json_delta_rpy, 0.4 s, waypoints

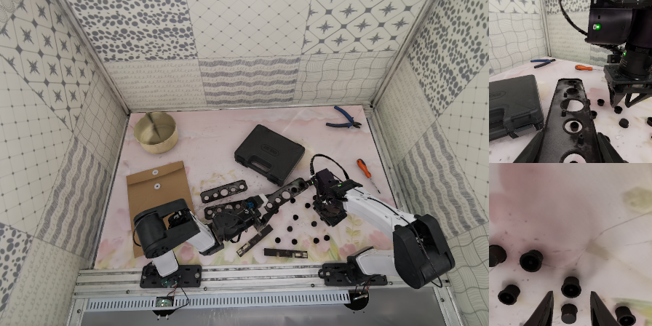R 191 -233 35, 8 -6 -99, -82 -57 -4, 35. L 205 -33 124, 56 -83 -9, -83 -56 -4, 49. Camera -139 38 977, 51 2 -86, -1 -100 -2

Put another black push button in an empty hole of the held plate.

{"right": {"position": {"x": 2.0, "y": 2.0, "z": -12.0}, "rotation": {"roll": -0.5, "pitch": 2.6, "yaw": 0.5}, "grip": 0.39}, "left": {"position": {"x": -0.7, "y": -0.4, "z": -0.4}, "grip": 0.28}}
